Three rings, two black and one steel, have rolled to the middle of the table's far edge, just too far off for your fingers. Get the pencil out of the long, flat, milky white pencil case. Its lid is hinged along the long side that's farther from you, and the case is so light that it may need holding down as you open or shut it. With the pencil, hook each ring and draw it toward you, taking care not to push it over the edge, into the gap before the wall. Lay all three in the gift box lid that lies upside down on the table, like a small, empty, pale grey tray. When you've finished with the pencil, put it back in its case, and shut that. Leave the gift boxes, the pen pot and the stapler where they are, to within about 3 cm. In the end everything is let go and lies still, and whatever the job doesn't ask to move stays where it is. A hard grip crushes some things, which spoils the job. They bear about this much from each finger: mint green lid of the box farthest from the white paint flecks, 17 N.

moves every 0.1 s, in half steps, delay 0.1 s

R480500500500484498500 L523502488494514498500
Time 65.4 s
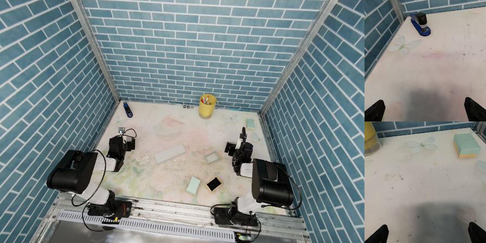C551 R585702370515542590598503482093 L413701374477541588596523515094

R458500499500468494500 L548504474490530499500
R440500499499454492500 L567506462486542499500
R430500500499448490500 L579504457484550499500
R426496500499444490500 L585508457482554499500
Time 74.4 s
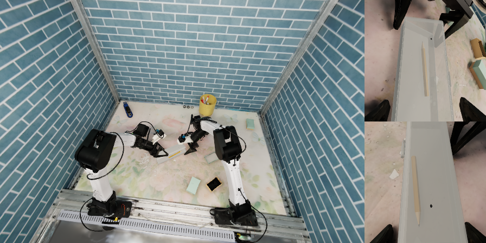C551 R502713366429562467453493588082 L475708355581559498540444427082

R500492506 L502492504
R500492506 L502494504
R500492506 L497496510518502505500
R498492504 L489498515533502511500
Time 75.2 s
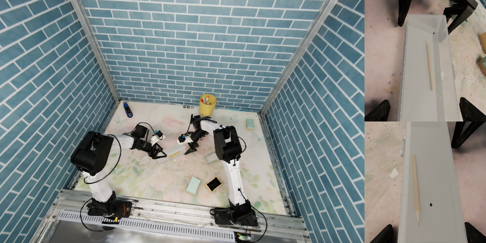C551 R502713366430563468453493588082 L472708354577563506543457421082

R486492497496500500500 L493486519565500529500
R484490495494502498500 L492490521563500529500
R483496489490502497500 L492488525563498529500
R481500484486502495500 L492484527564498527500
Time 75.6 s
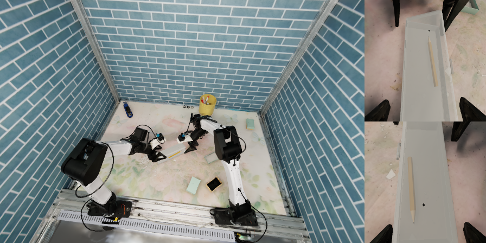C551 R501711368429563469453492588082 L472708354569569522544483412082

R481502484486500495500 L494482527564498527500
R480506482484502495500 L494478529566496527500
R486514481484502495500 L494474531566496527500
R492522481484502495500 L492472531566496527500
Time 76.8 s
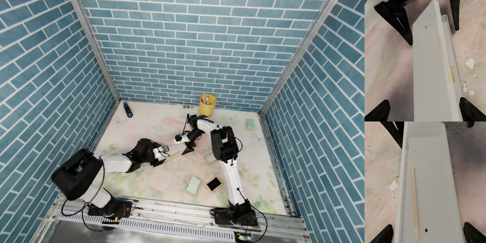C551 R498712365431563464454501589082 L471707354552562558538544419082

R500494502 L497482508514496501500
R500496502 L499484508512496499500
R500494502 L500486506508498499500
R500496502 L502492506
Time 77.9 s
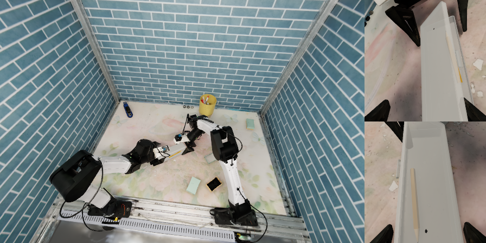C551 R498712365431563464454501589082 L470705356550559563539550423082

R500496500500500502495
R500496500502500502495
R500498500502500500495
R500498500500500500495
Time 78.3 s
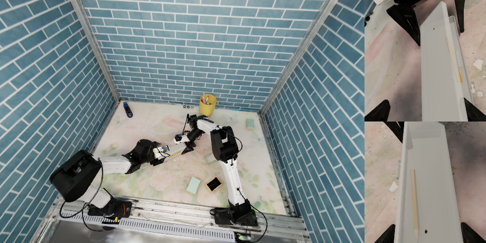C551 R498712365431563464454501589074 L470705356550559563539550423082

R500498500500500500495
R500498500502500500495
R500498500500500500495
R500498500500500500495
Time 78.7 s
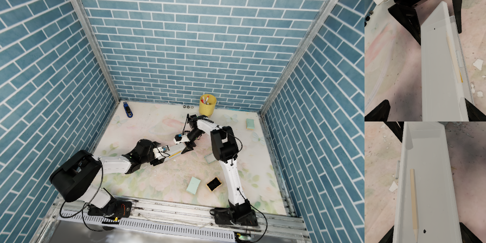C551 R498711365431563464454501589067 L470705356550559563539550423082

R500498502502500500495
R500498500502500500495
R502500502500500498509 L495486512498500498500
L490472525494500496500
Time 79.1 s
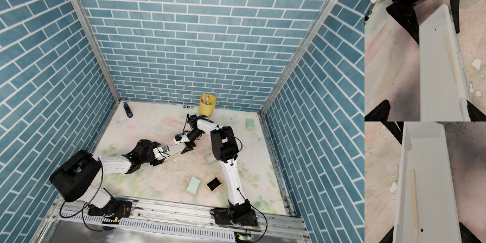C551 R497711365431562464454501589066 L471706355550559563538550422082

R502500502498500496500 L486464531489500493500
R502502502494500496500 L483456538489498491500
R502506500492498495500 L479458542489496489500
R505516492485498491500 L478460546487496489500
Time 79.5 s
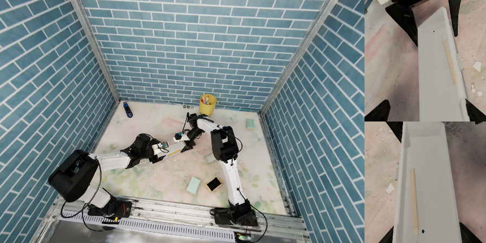C551 R497709367430562465455498589067 L470702358554563556538542417082

R507528483479498490500 L474468550483496489500
R510542475475498486500 L470478555483496491500
R513548467473496486500 L474490546488494495500
R515550463473496486500 L474498546492492497500
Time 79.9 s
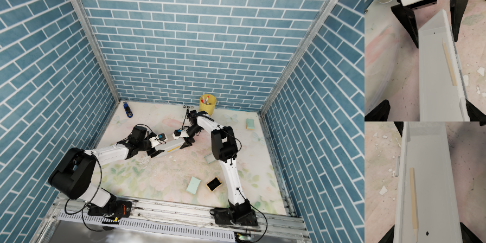C551 R495706371429562467456497590068 L469698363559565549539530413082

R515546461475494486509 L472498546496492498500
R515544463477494486500 L468496555498490498500
R515542463479494488500 L466496555500488500500
R511532465481494489500 L468500549500488502500
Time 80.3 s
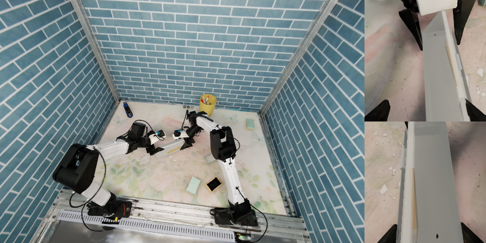C551 R496709370430562464456503590070 L468698365562566543539522411082

R508516475489494493509 L475504534502490502500
R505508486496496496500 L480502524504490504500
R501506492 L480498524508488503500
R500506496 L478498524508486505500
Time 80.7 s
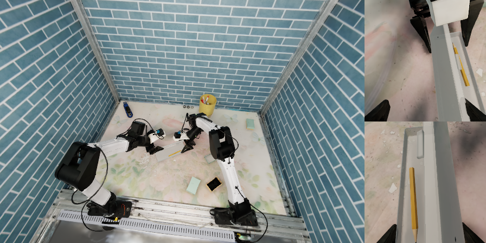C551 R497711366432561459456511589071 L468698366563566540538518409082

R500506496 L478498526508486505500
R500506496 L478498526510486505500
R500504498 L478498526510486505500
R500504498 L478498526510486505500
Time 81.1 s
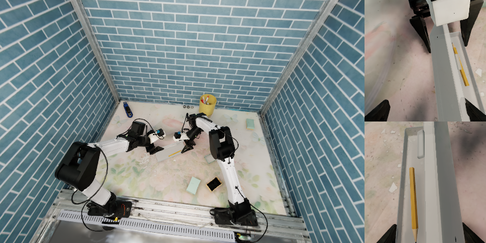C551 R497711366433561459455511589071 L468698365563567540538518409082

R500504498 L476496528510486505500
R498504498 L478496528510488505500
R498502498 L480496526510488505500
R498502498 L480494526510490505500
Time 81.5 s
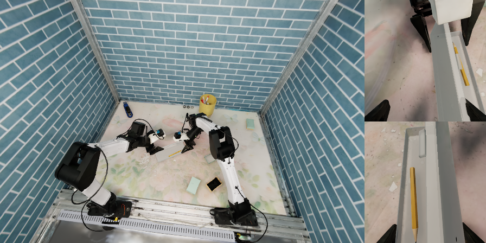C551 R498711366433562459455510589071 L468699365563567540539518410082

R498502496 L482494524508490505500
R500502496 L484494521508492503500
R500502496 L486494519506492504500
R500502494 L488494519506494502500
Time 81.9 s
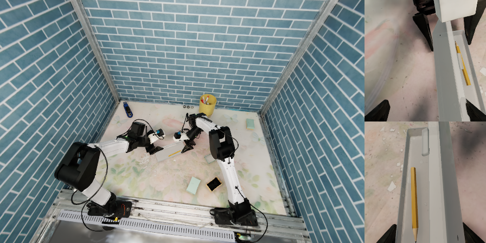C551 R497712367433562459455509589071 L467699366561567542540520411083

R500500494 L489494517506494502500
R500500494 L489492517506494502500
R500500494 L489492517506494502500
R500500494 L489492517506494502500
R500500494 L489494517506494502500
R500500494 L491494517506494502500
R500500494 L491492515506496502500
R500500494 L491492515504496502500
R500500494 L491492515504496502500
R500500494 L491492515504494502500
R500500494 L491492515504494502500
R500500494 L497494508508496501500
R500500494 L502496500510496503500
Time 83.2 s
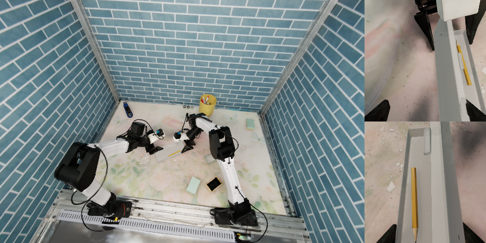C551 R497712367433562460455509589071 L467699366561567543541521411083

R500500494 L507496493512498505500
R502500494 L515498487510498505500
R502500494 L521500482508500503500
R502500494 L524504476506502502500
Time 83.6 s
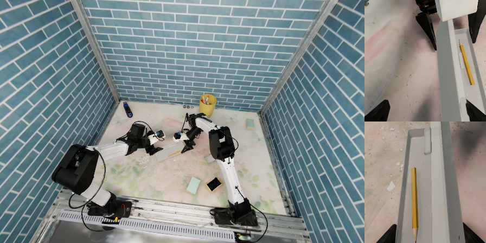C551 R497712367433562459454508589071 L466699366558566548542527413083

R502500494 L524504478
R500500496 L524506478498506498500
R500500496 L522506480496508496500
R500500496496502498514 L522506480494508496500
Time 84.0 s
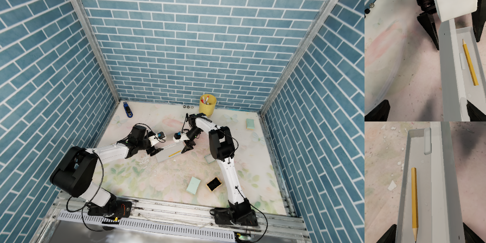C551 R497712366433562459453508588071 L467699365555564553543533416083

R500500496496502498513 L522506478494510496500
R496496504498504500508 L524508474490512495500
R495498518502506502500 L525514464486514495500
R496498520504508502500 L523516464484514495500
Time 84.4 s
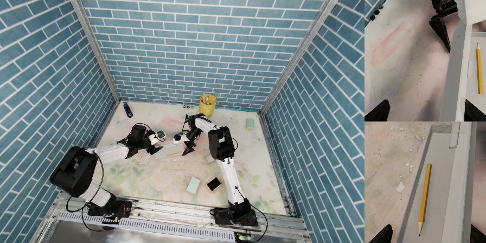C551 R498712363435562455451512587084 L466697368552562558546537419083

R496498520504508502500 L521516466486514495500
R502498522504508504500 L516514473488512497500
R506498526509506507500 L509512481490508499500
R508498527511506509500 L505510488494504500500
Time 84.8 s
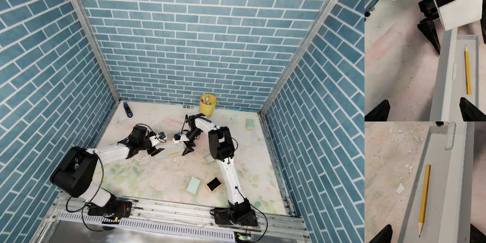C551 R498712363435561455453513587084 L468698365556564553543532416083

R513498531513506511500 L502506494
R515496531515506511500
R517496533517504511500
R517496531519502507500
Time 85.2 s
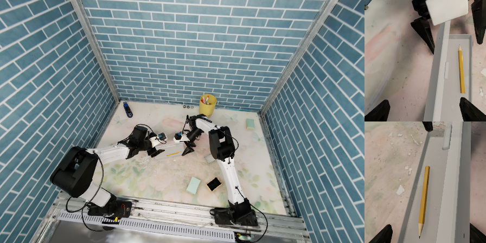C551 R498712363431558456454513588084 L469699363557565550541530414083

R515496531518502505500
R515496531518502503500
R515496531518502503500
R515496531518502503500
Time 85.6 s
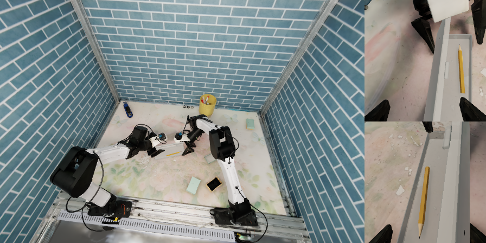C551 R498712363430556456454512588084 L469699363557565550541530414083

R515496531518502501500
R515494531516502501500
R512494525514502501500
R507492515508502499500
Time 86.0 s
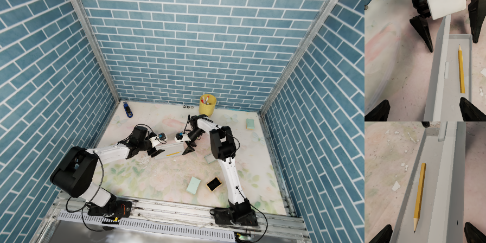C551 R499712366430558459454508589084 L469699363557565550541530414083

R503490508
R502490506
R502490504
R500490502
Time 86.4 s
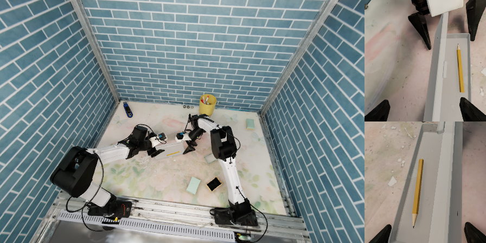C551 R499713367430560461455505589084 L469699363557565551541531414083

R500492502
R500490500
R498492500
R498492500
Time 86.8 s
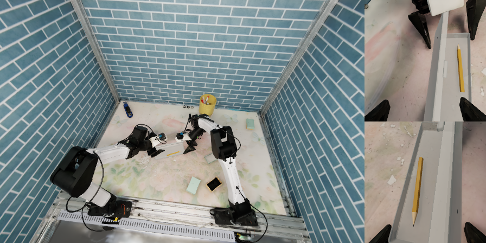C551 R500713367431561461455505589084 L469699364557565551541531414083

R498492498
R496492498
R496492498
R496492498
R496492498
R494492496498506506500 L499500508500510500500
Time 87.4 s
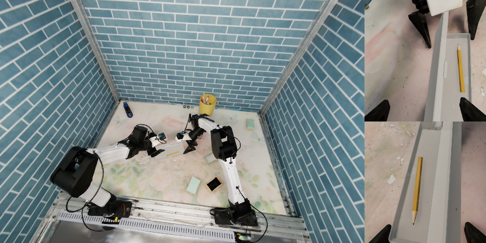C551 R500713367431561461455506589084 L469699364557565551541531414083

R492492495499510508500 L497500514500518500500
R492492495499512508500 L501498514500520498500
R488492499499514510500 L501488516500522498500
R484494501499516512500 L505486512500526496500
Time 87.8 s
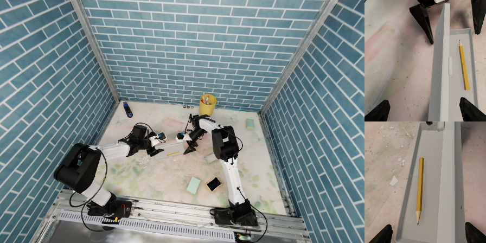C551 R501712366430561463459507591084 L468701365558566548538531413083

R484496499499516512500 L505488512500528496500
R482494499499520514500 L504492504498522498500
R482492503499522516500 L504494496498516498500
R482492505501516516500 L505492492498510498500
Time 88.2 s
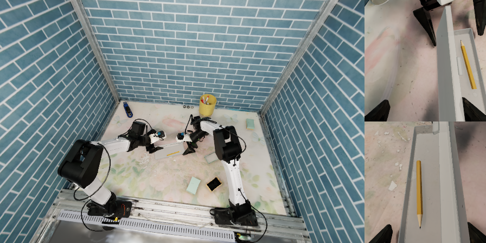C551 R500712365425559469467508594084 L467700369563565543529532410083

R483492511503510514500 L504492494498508496500
R485494509503504512500 L504492496498506496500
R488496503503502510500 L504492496496504496500
R490496499501500508500 L502492500
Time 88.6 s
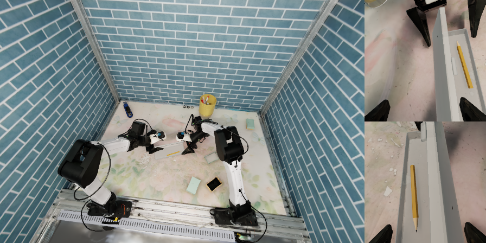C551 R499711367422557474473507596084 L468700368565565541526531409083

R492498497501500508500 L502494500
R492496497500498506500
R494498496
R496498498
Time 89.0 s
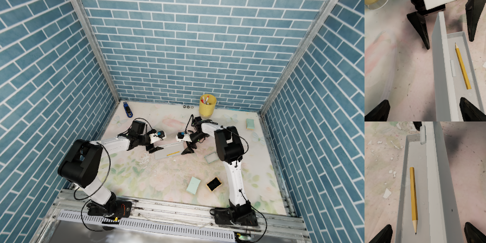C551 R499711366421555474473506596084 L468699368566564539526530408083

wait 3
R500502500
R500506498
R500506498502500500495
R500504500502500500495
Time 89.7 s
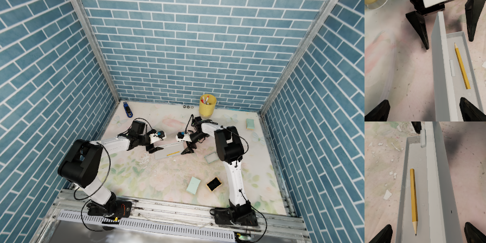C551 R498711366420554474473506596083 L468699368566565539526530408083

R502504498500500500495
R502502500500500500495
R500502500500500500495
R500502500500500500495
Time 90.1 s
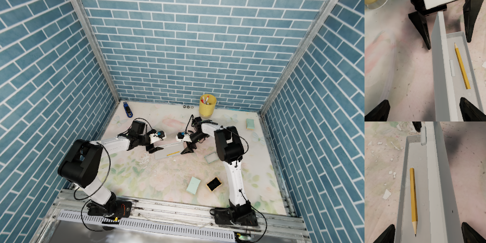C551 R498711366420554474473506596076 L468699368566565539526530408083

R500502498500500500495
R500502498500500500495
R500500498500500500495
R502500500500500500495
